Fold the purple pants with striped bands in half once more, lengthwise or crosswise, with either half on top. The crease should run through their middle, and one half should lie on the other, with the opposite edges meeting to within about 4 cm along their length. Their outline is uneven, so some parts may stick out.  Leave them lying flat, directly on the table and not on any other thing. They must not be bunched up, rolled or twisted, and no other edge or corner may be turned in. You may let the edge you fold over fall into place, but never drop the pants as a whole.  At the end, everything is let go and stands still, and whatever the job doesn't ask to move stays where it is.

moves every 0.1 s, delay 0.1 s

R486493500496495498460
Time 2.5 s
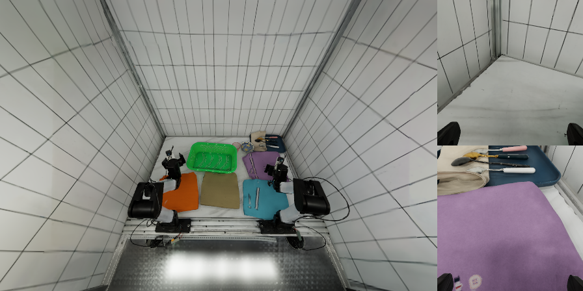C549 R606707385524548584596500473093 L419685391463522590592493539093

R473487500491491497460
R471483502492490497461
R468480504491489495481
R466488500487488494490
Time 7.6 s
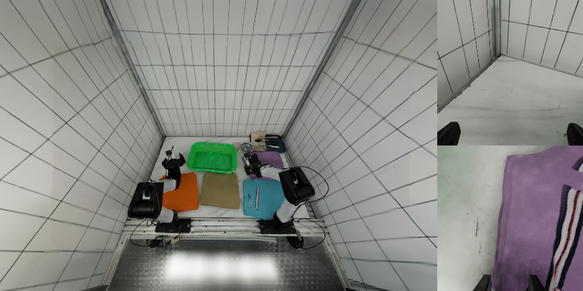C549 R560718387497584554593483532029 L419685391463522590592493539093

R502504498501501500495
R502504497500501501495
R501504497500500501495
R501503498500500500495
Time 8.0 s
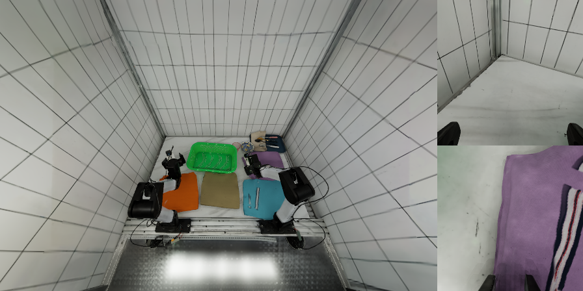C549 R560718387496583555593483532022 L419685391463522590592493539093

R501502499500500500495
R501501499499501500495
R501501499499501500495
R501501498499500500495
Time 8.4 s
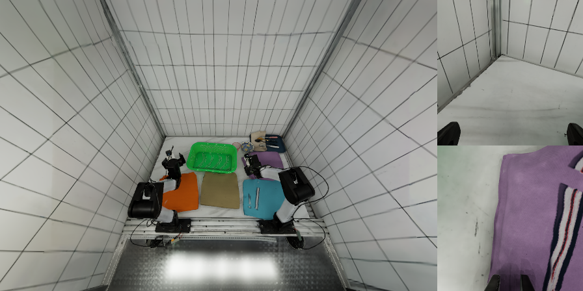C549 R560719387496583556593483531016 L419685391463522590592493539093

R501501498499500500495
R501501498499500500495
R501501498499500500495
R501501498499500500495
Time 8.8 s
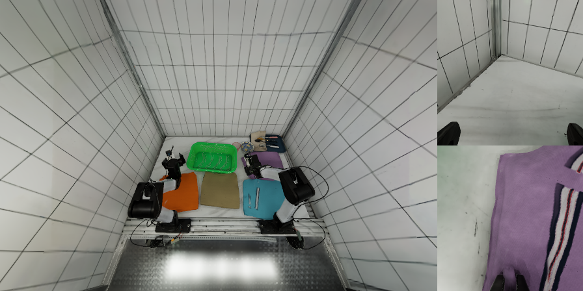C549 R560719387497583556593483531010 L419685391463522590592493539093

R501501498499500500495
R500501498499500500495
R500501498499500500509
hold
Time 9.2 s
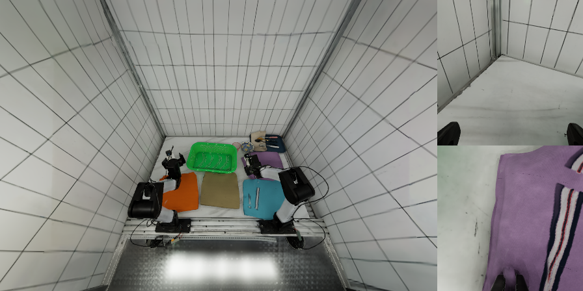C549 R560719387497583556593483531009 L419685391463522590592493539093

R501501498
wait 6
R500490499501500500500
R500480499
R504464500506501501500
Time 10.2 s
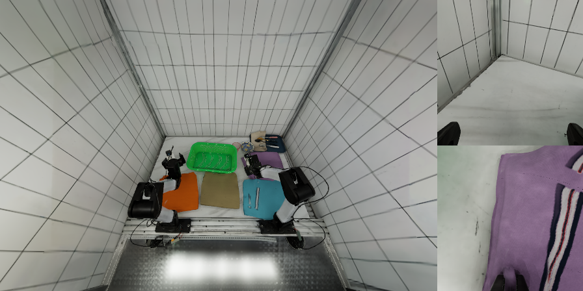C549 R560718385496584554593484532009 L419685391463522590592493539093

R507449505511502502500
R513436510517504503500
R519434510519506502500
R529439510519508502500
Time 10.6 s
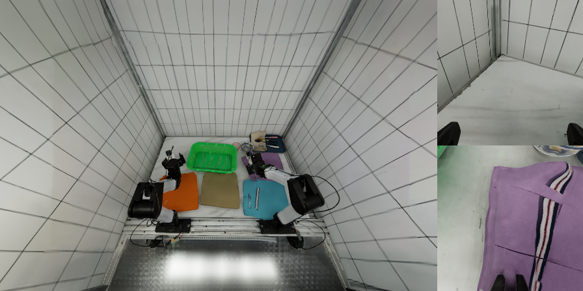C549 R563704384495579561594484529009 L419685391463522590592493539093

R536443510518510501500
R541452510516510500500
R543460510513509500500
R536469509511507499500
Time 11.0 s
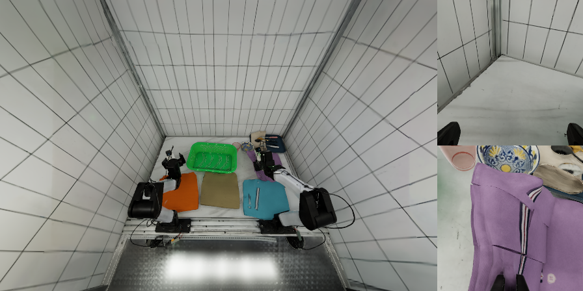C549 R573692385499572570597484518009 L419685391463522590592493539093

R536476508510506500500
R538480507509505499500
R534482508509504499500
R535485509508502504500
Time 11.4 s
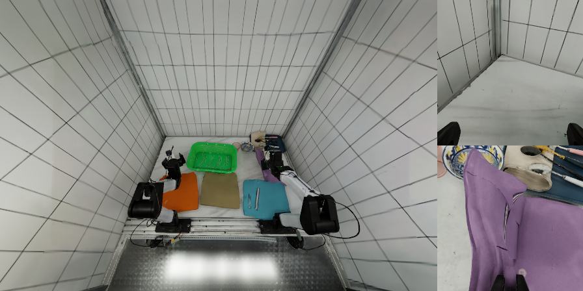C549 R585689385504569572598485509009 L419685391463522590592493539093

R535488510508499509500
R530489509508499509500
R528495510508497512500
R526502510508495514500
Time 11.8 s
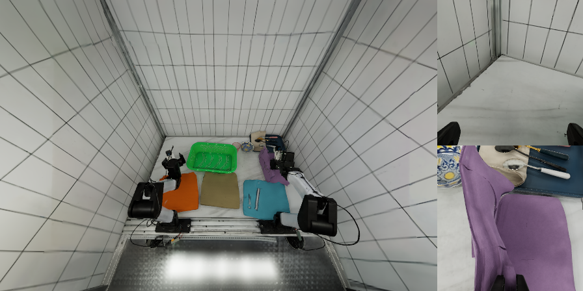C549 R598689384502569573600494502009 L419685391463522590592493539093

R519501511507495512500
R521506511507496514500
R519509512508495516500
R514506512508494512500
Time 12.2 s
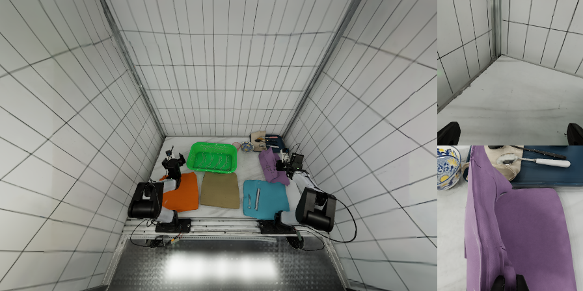C549 R607694384491568573599511501009 L419685391463522590592493539093

R516508512508496513500
R512508511509495514500
R509506511508495513500
R510507510508496513500
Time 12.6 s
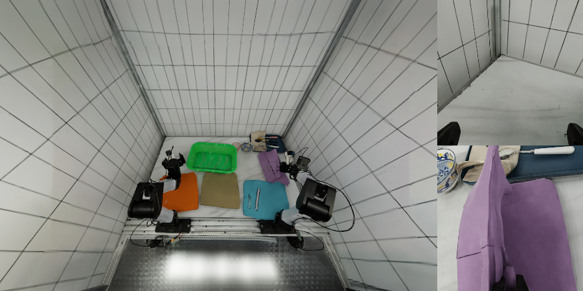C549 R613701384481565574596528501009 L419685391463522590592493539093

R506503510508496513500
R506501512508497512500
R505496513508497509500
R507494513509498508500
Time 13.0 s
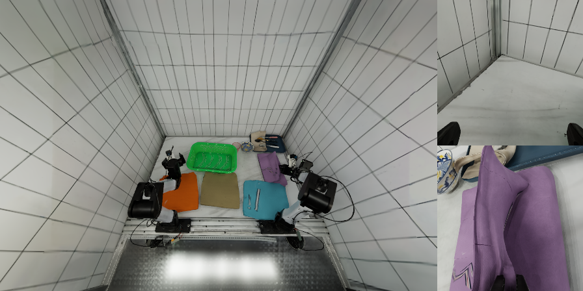C549 R614707384470561573590543501009 L419685391463522590592493539093

R507493513509498508500
R508494514509498509500
R508493514508498508500
R507493514508498512500
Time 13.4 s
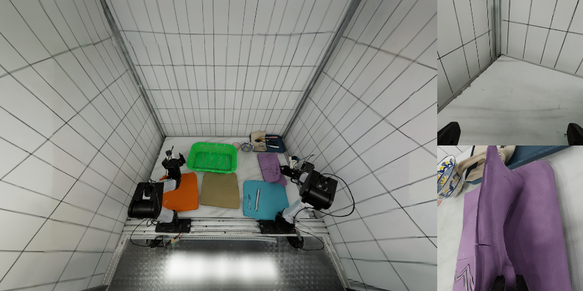C549 R615709383463556574583555500009 L419685391463522590592493539093

R507493513508499515500
R507492513508499511500
R506489513508499505500
R506486514509498500500
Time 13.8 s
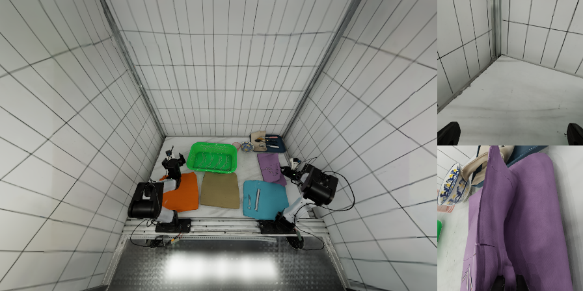C549 R615711383456550575575567499009 L419685391463522590592493539093

R507486514509498498500
R507487513509498497500
R508487513508498496500
R508488512507499496500
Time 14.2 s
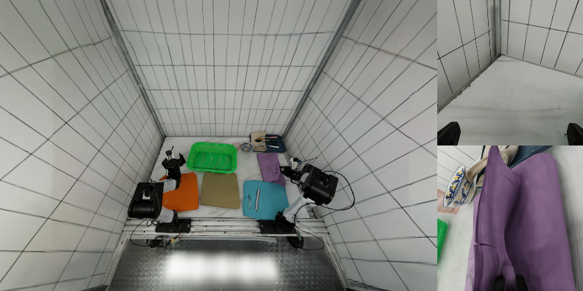C549 R615710385454547575573569501009 L419685391463522590592493539093

R506491509506500496500
R504496505504500497500
R502499502
hold
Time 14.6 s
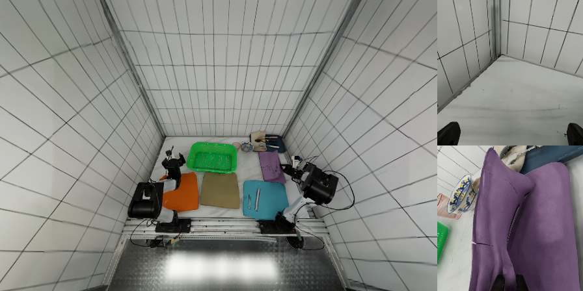C549 R617708387455544578575566506009 L419685391463522590592493539093

R500502499
hold
hold
R500502499
R500502499
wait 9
R502501499499500500515
R504502499499500500515
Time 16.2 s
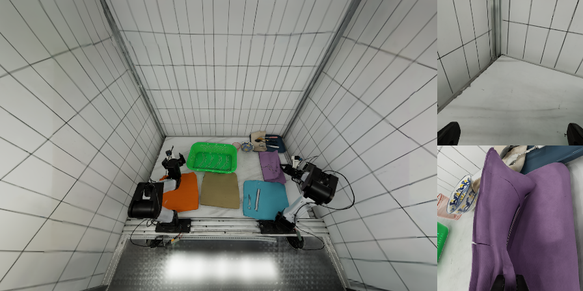C549 R617708387455544578575566506015 L419685391463522590592493539093

R505501498499500500509
R505499498
R507491494
R510484490
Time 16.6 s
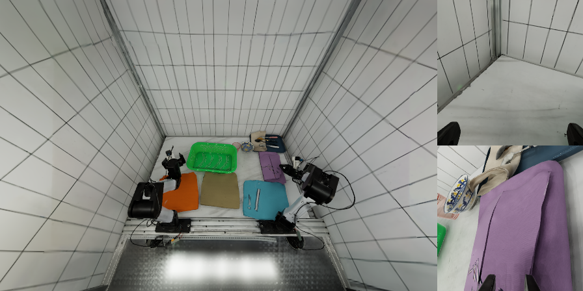C549 R619709386456545578575566504024 L419685391463522590592493539093

R510472483501499495500
R508460479501498490500
R500445476502497482500
R497439475502497477500
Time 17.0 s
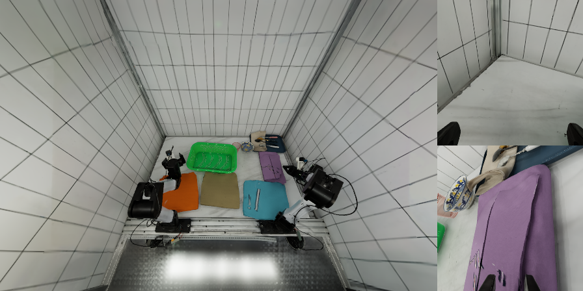C549 R623700381460548578580560504024 L419685391463522590592493539093

R491444475499498475540
R488452477497499474540
R490473483496499483540
R493489489495500490530
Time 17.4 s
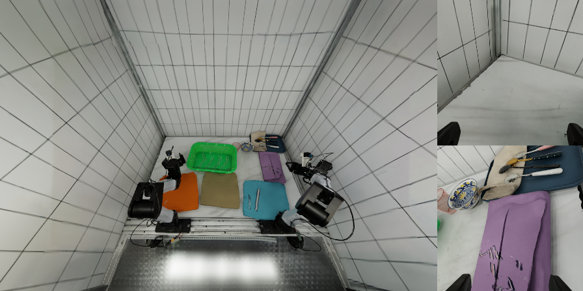C549 R621683375473554580593537507072 L419685391463522590592493539093

R496500494495500497520
R497501496496500499505
R496498498
R496496499
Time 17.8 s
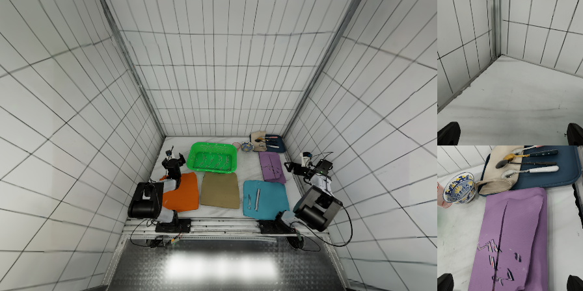C549 R621684373474557578593536505092 L419685391463522590592493539093

R497495500
R499494501
R500495501
R500496500
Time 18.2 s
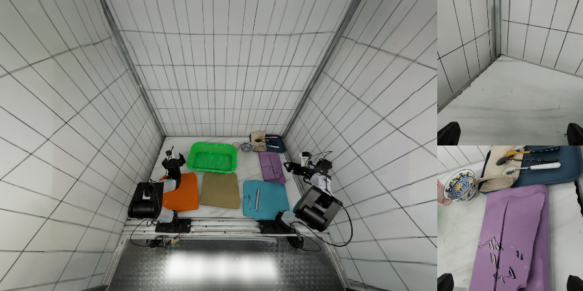C549 R621684373474558577593536505092 L419685391463522590592493539093

R499497500
R499497500
hold
hold
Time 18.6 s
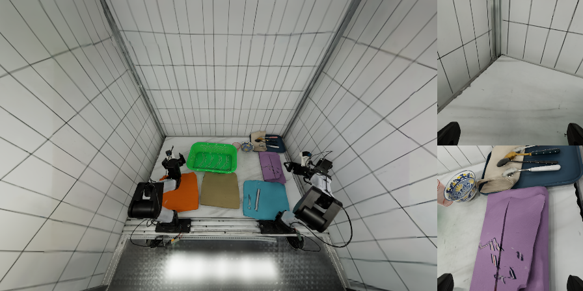C549 R620683373474558577594535505092 L419685391463522590592493539093

hold
hold
hold
hold
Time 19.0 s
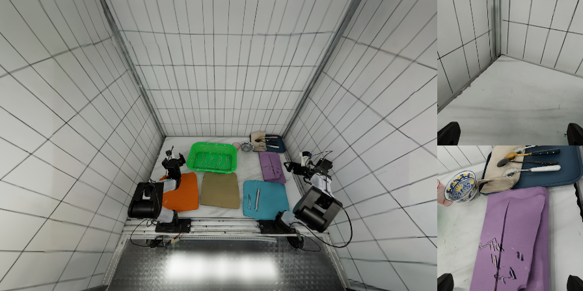C549 R620683373474558577594535505092 L419685391463522590592493539093

hold
hold
hold
hold
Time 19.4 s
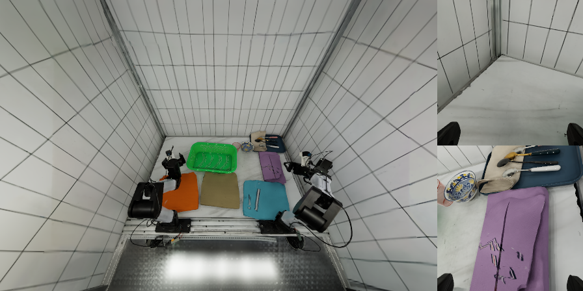C549 R620683373474558577594535505092 L419685391463522590592493539093

hold
hold
hold
hold
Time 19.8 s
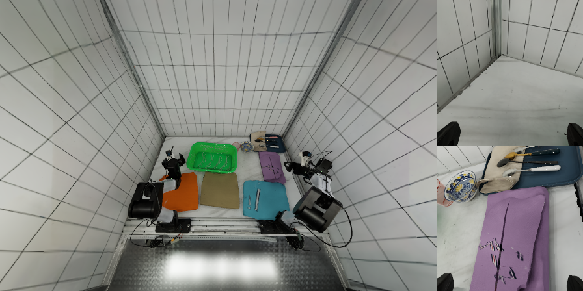C549 R620683373474558577594535505092 L419685391463522590592493539093

done
